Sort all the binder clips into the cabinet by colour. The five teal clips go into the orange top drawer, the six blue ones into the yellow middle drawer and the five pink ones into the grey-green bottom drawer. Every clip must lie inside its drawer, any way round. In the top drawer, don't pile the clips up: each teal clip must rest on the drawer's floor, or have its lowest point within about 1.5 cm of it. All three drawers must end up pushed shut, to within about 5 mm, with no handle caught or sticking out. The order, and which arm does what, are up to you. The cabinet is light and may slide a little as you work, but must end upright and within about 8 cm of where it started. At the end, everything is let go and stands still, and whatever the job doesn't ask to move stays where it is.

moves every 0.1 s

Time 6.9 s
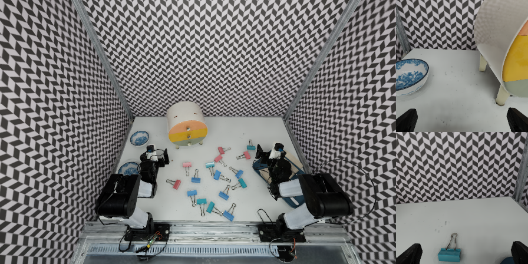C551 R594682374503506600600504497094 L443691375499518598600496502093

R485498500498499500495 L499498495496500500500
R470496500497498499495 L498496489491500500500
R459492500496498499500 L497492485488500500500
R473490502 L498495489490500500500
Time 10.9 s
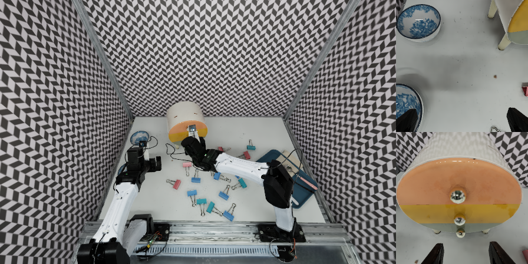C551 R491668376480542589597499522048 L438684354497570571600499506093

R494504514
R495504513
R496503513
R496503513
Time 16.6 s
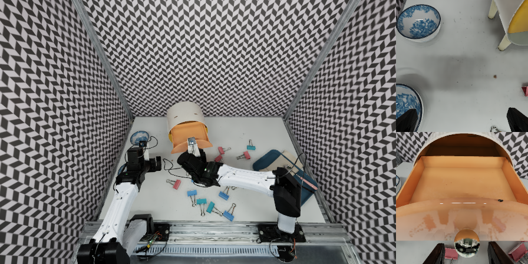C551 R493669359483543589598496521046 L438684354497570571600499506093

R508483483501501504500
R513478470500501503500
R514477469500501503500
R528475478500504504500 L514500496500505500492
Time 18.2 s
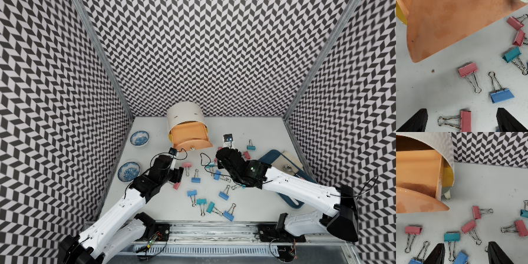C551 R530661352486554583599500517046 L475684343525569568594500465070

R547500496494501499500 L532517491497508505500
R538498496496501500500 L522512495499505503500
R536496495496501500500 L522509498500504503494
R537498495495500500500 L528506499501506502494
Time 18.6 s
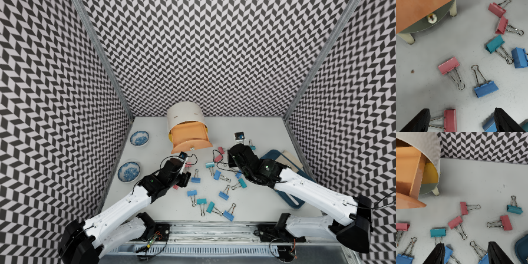C551 R542660352487557581599500516046 L484688339530573562589502455065

R544500495494501499500 L537508497500509503500
R536499495495501500500 L527504500500506502500
R533498494495500500500 L527502502501505501500
R535500494494499500500 L531503501500507501500
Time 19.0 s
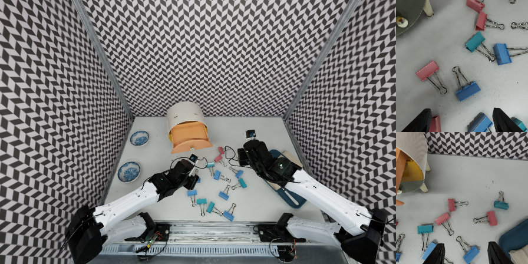C551 R553659353489560579599500514046 L493690337534575557584503446063

R544501495493500499500 L539507498499510501500
R534500493495500500500 L529507499499508501500
R530500492495498500500 L530507498499509501492
R532501492495498500500 L535506497499510500492
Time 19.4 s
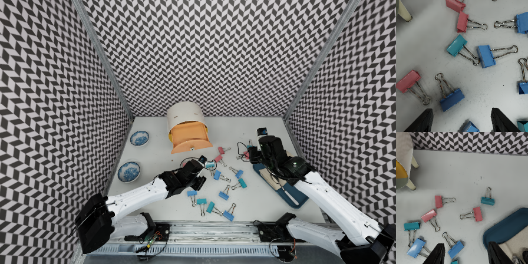C551 R566659354491564576599500511046 L504692335538577551578503437058

R541501494494499500500 L544508495499514501495
R530499492496499500500 L533508496500511501500
R526499492495497500500 L532508496500511500495
R527498493495496501500 L535508495500512500500
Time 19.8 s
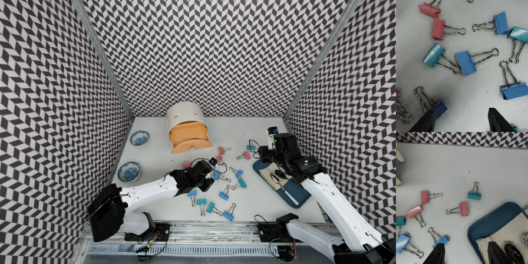C551 R577660353493568573600499510046 L514694334543578546571502430054

R539495495495498501500 L544509494499515500500
R527491495498498501500 L534509496499512500500
R507489495500496501500 L533509495500512499500
R493492495500495502500 L536510493500513499500
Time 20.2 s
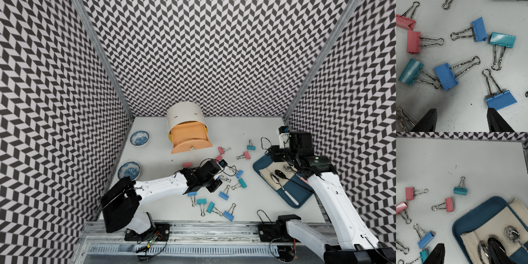C551 R589660353496572570600499507046 L526696332549579538561501421052

R493492495501497502500 L545511492500516499500
R495491496501498502500 L547515492500517498493
R496491497 L542516493500515498493
R497491497 L536516494500513498500
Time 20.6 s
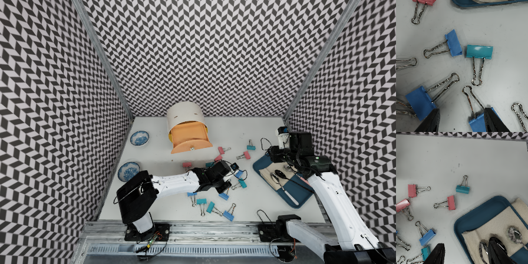C551 R588660353494572569600499510046 L539700329555578530549499413045

R497491498 L530513495500511498500
R498492498 L523514497501508498500
R498491498 L516516499501505499500
R498491498 L512518500501504500500
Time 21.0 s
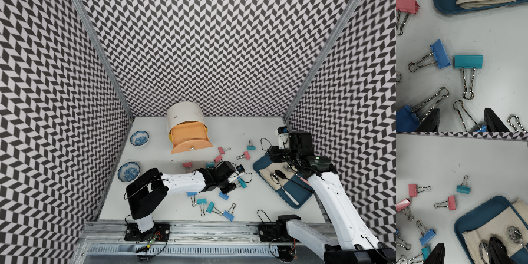C551 R588660353493572569599499510046 L545703329558577526543499410045

R498491498 L510517500
R498491498 L510515501
R498491498 L509513501
R498492498 L509514500
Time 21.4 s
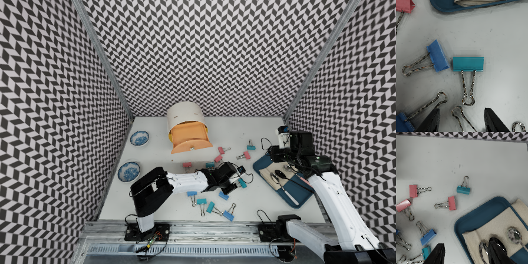C551 R588659353493572569599499510046 L547706329558577526542499409045

R499495498 L508515500
R499497498 L507513499
R499497499 L505511499
R500498499 L504508499
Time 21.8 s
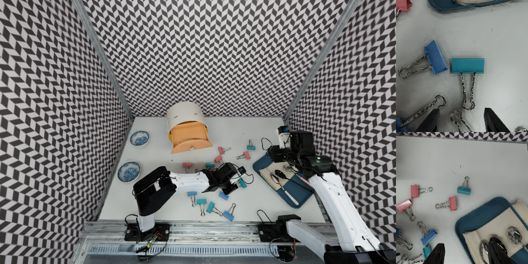C551 R588659352493572569599500511046 L548707330558577526542499409045

R500498499 L504508499
L503508498
R500498499 L503508498
L502509498
L502509498
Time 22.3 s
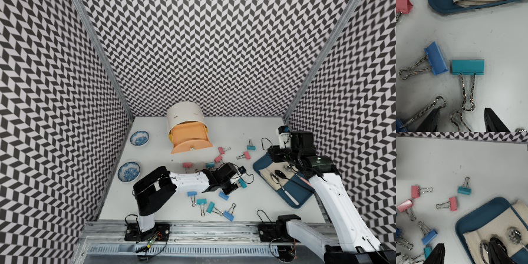C551 R588658352493571570599500511046 L548707330558577526542499409045

L502509498
L502509498
L502509498
L502508498
L501505499
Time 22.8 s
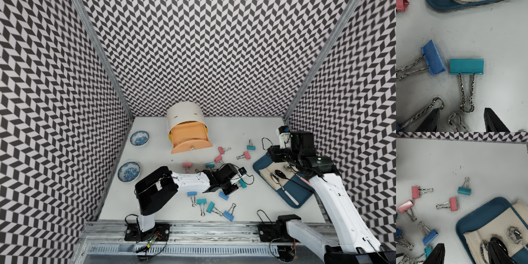C551 R588658352493571570600501510046 L549709329558577525541499409045

L501502499
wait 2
L502503500
L505505500
L507506500
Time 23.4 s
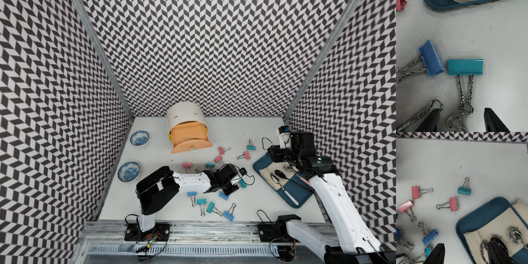C551 R588658352493571570600501510046 L550710329558577525540499409045

L508506501
L507505501
L507505502
L507505502
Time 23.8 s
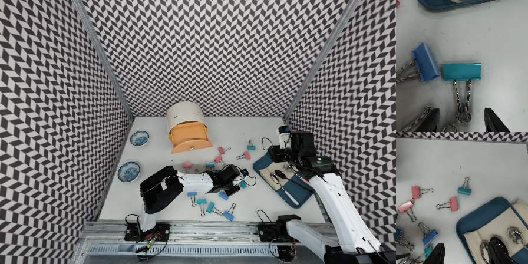C551 R588658352493571570600501510046 L552712329558578524540499408045

L507505502
L505505502
L504506502
L503508503500497500500
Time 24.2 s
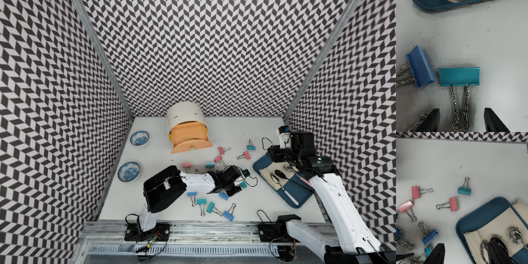C551 R588658352493571570600501510046 L554714329558577524539499408045

L504509504
L504509504
L504508505
L504507505
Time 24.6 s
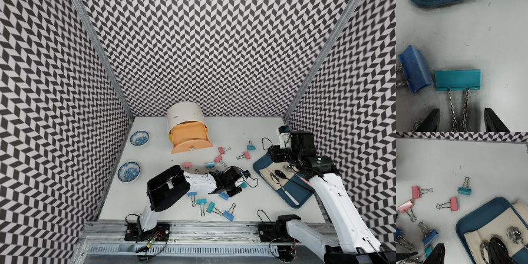C551 R588658352493571570600501510046 L555717329558578524539499408045

L503506505
L503507505
L502508504
L502509504
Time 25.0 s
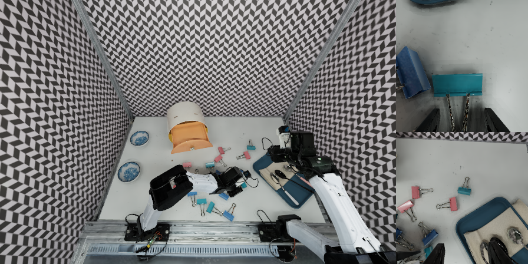C551 R588658352493571570600501510046 L556719330558578524539499408045

L502510504
L501507504
L500508504
L498511503
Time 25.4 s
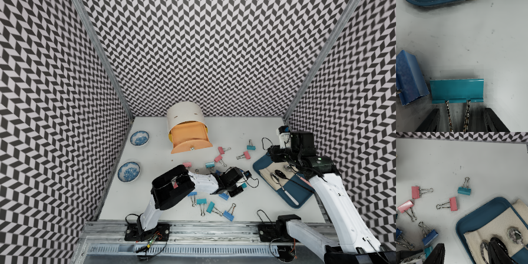C551 R588658352493571570600501510046 L558719330560576525539499408045

L497514502
L496516502499497502500
L494519501499497503500
L493521500498498504500
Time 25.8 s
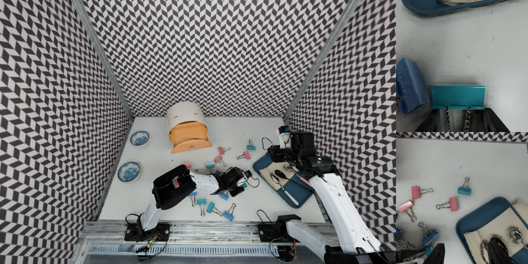C551 R588658352493571570600501510046 L560719331562574526539499408045

L500500500500500500500
L500500500500500500500
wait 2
L493501498
L487501497
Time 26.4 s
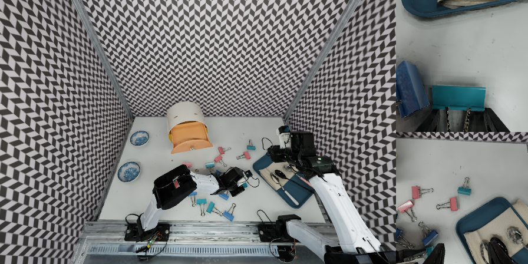C551 R588658352493571570600501510046 L560719331563573526539499408045

L487501498500500501462
L487501497499500501462
L488501498499500502473
L488501497499499502473
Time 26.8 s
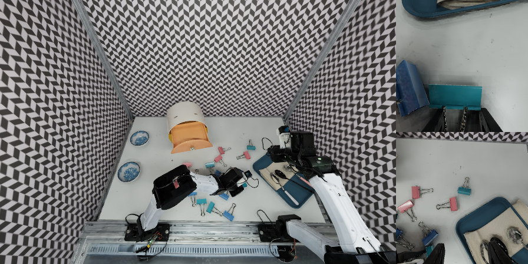C551 R588658352493571570600501510046 L560719331564572526539499408036

L488501497499500502473
L481486494
L474472492
L470456491
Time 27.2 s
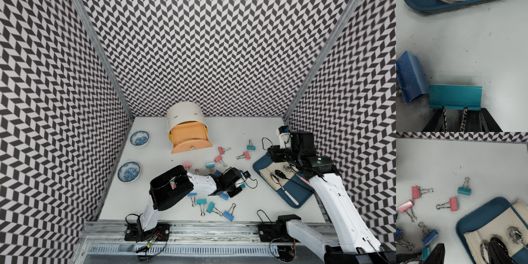C551 R588658352493571570600501510046 L556716330562574525538499408035

L472444494
L474438503498500501490
L473440509496501504490
L472440519495501506490
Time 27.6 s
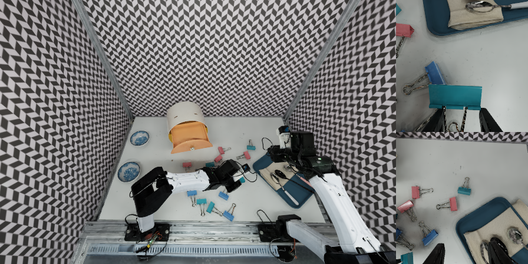C551 R588658352493571570600501510046 L552697331564573525538498407035

L472436523496502506490
L465437521496503506490
L459440519496504505490
L451446518496505505490
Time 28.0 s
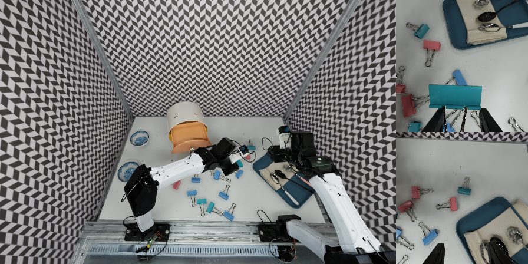C551 R588658352493571570600501510046 L546676342563574524537498407035

L446450518497505504490
L443452517498506502490
L441454516499506500490
L440454515500507499490
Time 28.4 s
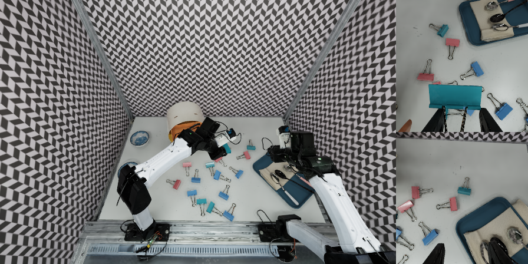C551 R588658352493571570600501510046 L531662353563575523536498407035

L440455515500507498490
L441455514501508497490
L443457513501508497490
L450468509499509498490
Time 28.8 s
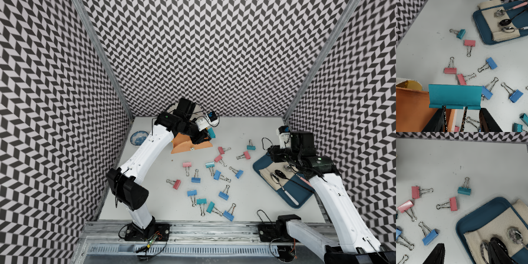C551 R588658352493571570600501510046 L512646364566570526535503406035

L458480506496509499490
L463492504494509500490
L474500497493507500490
L472503498492507500490
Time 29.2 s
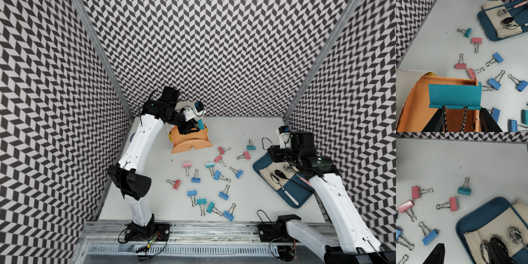C551 R588658352493571570600501510046 L501641370567570524530503405035

L469504499492507500490
L462503507492507500490
L464521503489506501490
L473534494486507502490
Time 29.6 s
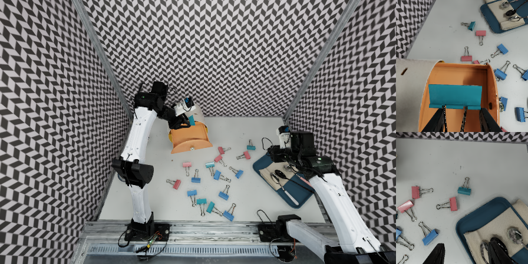C551 R588658352493571570600501510046 L490642376567572520527501404035

L482541485484507502490
L488533487487506501490
L491530491489504500490
L494526493490503500490
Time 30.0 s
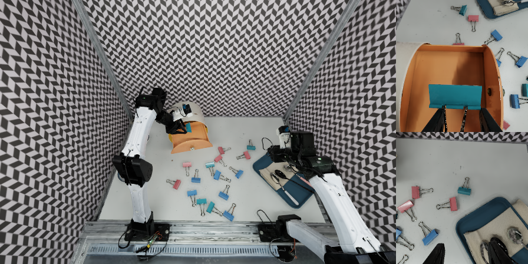C551 R588658352493571570600501510046 L486652374565576510522494403035

L496524493491502499490
L497520495493502499490
L497518495493501499490
L496514495494500499490
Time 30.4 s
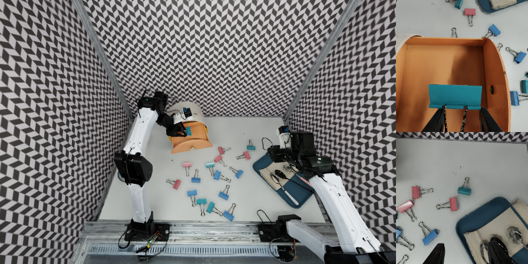C551 R588658352493571570600501510046 L486657374564577506520491402035

L496514495494500499490
L496515494493500499490
L496514494494500499490
L495512494494499499490
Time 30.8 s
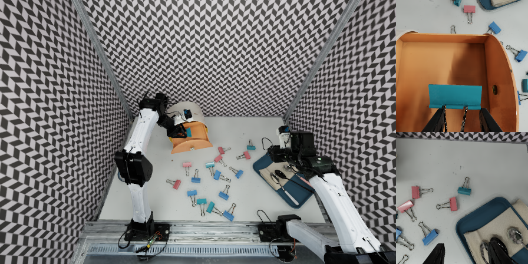C551 R588658352493571570600501510046 L486660374564577505519490402035

L495509494494499499490
L495505494495499499490
L496503494495499499490
L496503493495499499490
L496503493495499499490
L496503493495499499490
L496503493495499499490
L496503493495499499490
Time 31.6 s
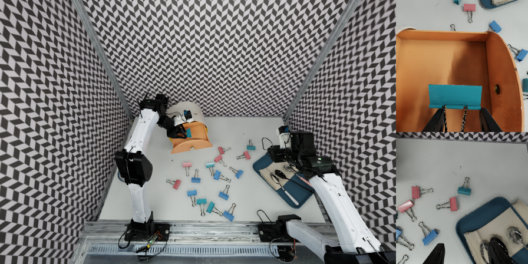C551 R588658352493571570600501510046 L486661374564577504519489402035

L496503493495499499490
L498502494496500499490
L500500495497500498490
L501499495
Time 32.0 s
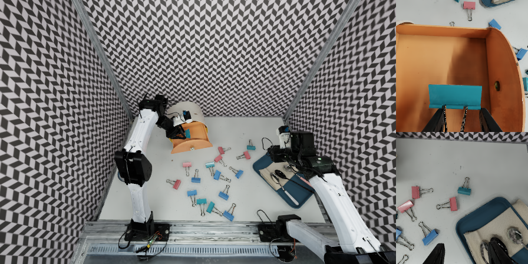C551 R588658352493571570600501510046 L485662374563577503520487403035

L501499496
L501499496
L501498496
L501499496
L501498497
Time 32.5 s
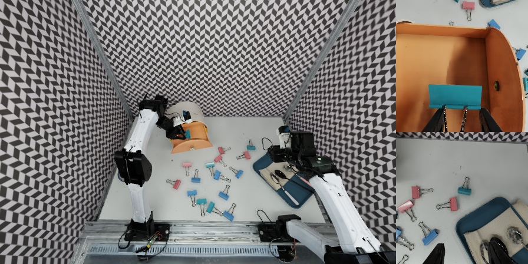C551 R588658352493571570600501510046 L485663374564577502520486403035

L501498497
L501497497
L501497497
L501497497
L501497497
L501497497
L500498498
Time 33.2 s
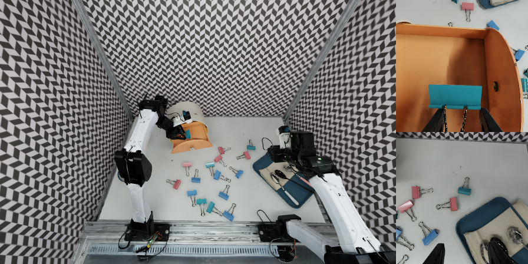C551 R588658352493571570600501510046 L485662373564576502520486403035

L500498498
hold
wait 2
L504507499503504499490
L507515499505509498490
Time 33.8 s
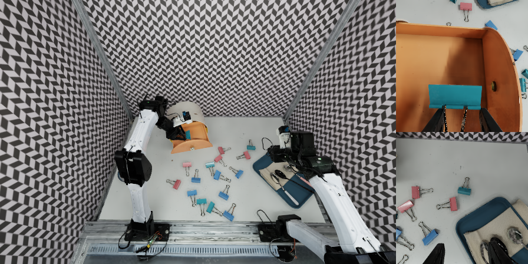C551 R588658352493571570600501510046 L485664372565576499518484403035

L505521498506508498490
L504519499507506498490
L503511499507504499490
L502502502508503499490
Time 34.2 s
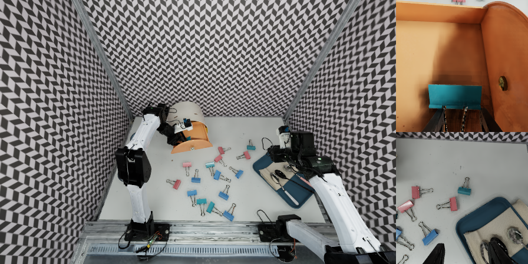C551 R588658352493571570600501510046 L486673371566575496513483402035

L501495503508502499508
L501495502506501500500
L501494502505501500500
L501494501504500500500
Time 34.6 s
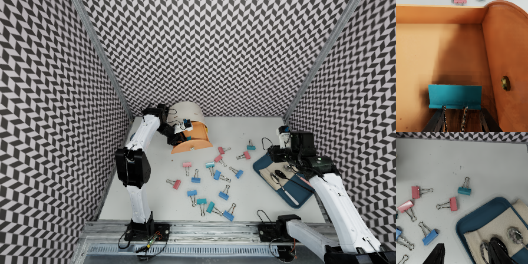C551 R588658352493571570600501510046 L486673371566575497512486402036

L501494501504500500500
L501478503503500500500
L501462506503500500500
L505451498503496502500
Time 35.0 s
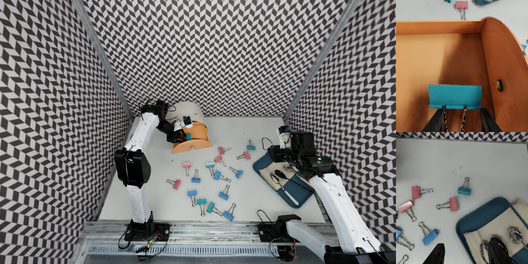C551 R588658352493571570600501510046 L486665373567574502512491401036

L508456486500491504500
L511474468494485507514
L513477460496481509500
L510480464499482508496
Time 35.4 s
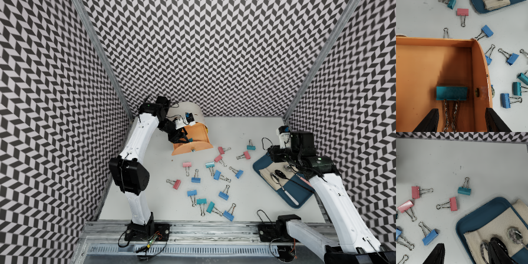C551 R588658352493571570600501510046 L490657364564577505522489403046

L509480467500479507492
L509484473502476508500
L507491482501477508500
L509492483503475507500
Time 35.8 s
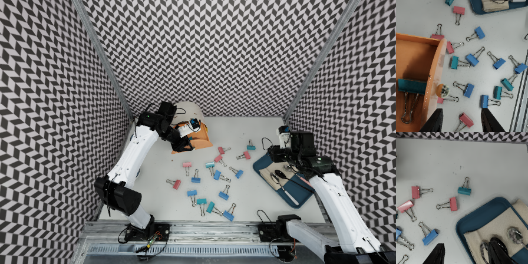C551 R588658352493571570600501510046 L494652351558580513537488408039

L509492485504472507500
L510499485504468507506
L512499489506467507506
L510506498507464506506
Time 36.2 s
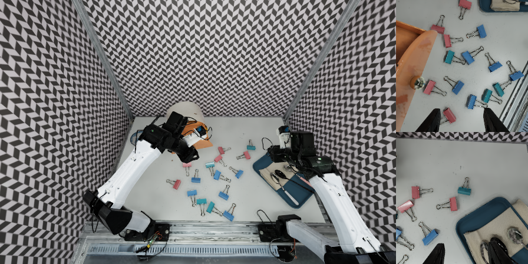C551 R588658352493571570600501510046 L499653340548584523555491417045

L510511506508462505500
L510517513509461504500
L511519517511461503500
L512521522513462501505
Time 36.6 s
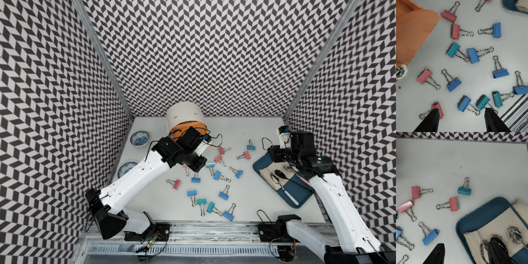C551 R588658352493571570600501510046 L504662337534588535576497435048

L513523524514462500505
L514527528514463499505
L516531530515464499500
L512521528514471499500
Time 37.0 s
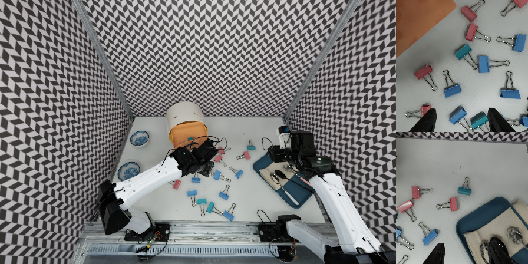C551 R588658352493571570600501510046 L508673340519587546590503458053

L512519527515473498500
L513520527517472497500
L511517523515477497500
L512523521515476498505
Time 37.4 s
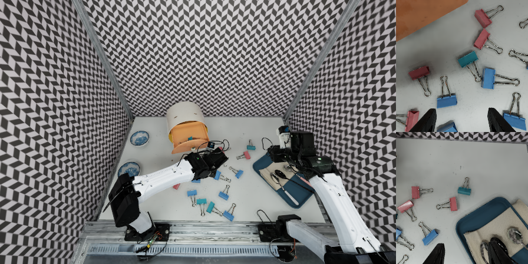C551 R588658352493571570600501510046 L512682344509584554597506476054

L513524522517475498505
L511517520517478498500
L511523520518477498500
L511524521519476497500
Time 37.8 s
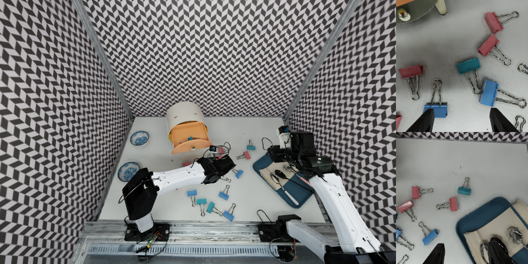C551 R588658352493571570600501510046 L515692347499579561600506494057

L510517519518479497500
L510520519518480497505
L510514520519481496505
L511512521520482496500
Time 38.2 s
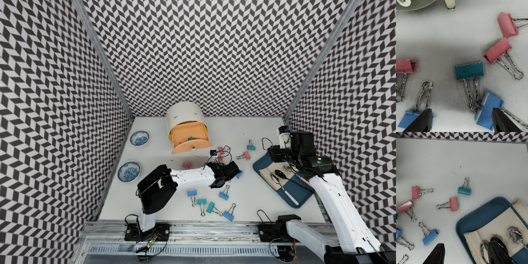C551 R588658352493571570600501510046 L517701349490575565599506508061

L510506518518486497500
L508501518516490497500
L506496518515493497500
L505496519513495498500
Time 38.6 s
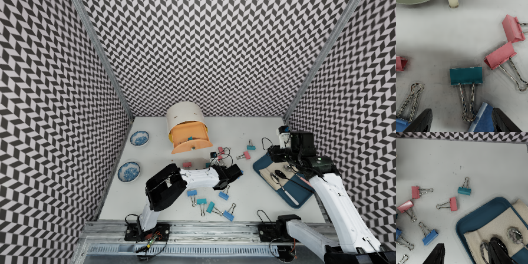C551 R588658352493571570600501510046 L519707352486571569598503517061

L502499518512495500500
L500502515511496501500
L498502515510496502500
L496502516510496502500
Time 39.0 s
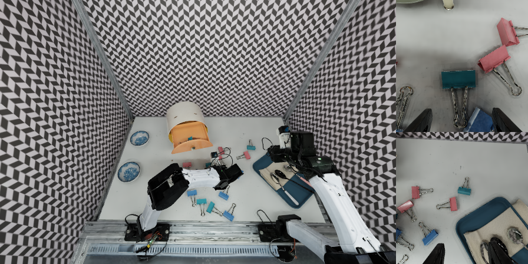C551 R588658352493571570600501510046 L521708353488570570598499518061

L494504515509495503500
L493504513509496504500
L493503511508496505500
L493500509508497505500
